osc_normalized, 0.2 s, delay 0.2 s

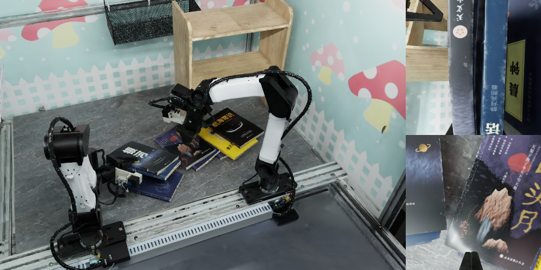R 233 -79 112, 23 19 -95, 64 -77 0, 0. L 223 121 73, 41 -88 -26, -22 18 -96, 23. Camera -726 236 1018, 70 -28 -66, -36 -93 1

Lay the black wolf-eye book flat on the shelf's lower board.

[-0.006, -0.001, 0.004, 0.000, 0.003, 0.005, 1.00, -0.003, 0.000, 0.003, 0.005, 0.002, 0.004, 1.00]
